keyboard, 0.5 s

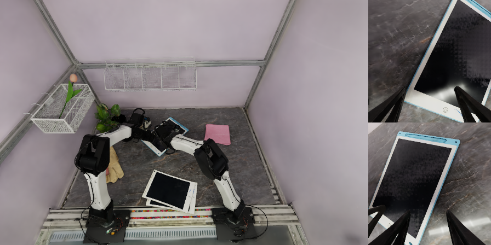R -83 831 515, -2 84 54, 92 23 -33, 68. L -237 842 566, 24 89 38, 95 -13 -28, 90. Camera 874, 0 77 64, 100 0 0

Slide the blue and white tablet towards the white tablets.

R> a1 f21 w1 x1 L> f13
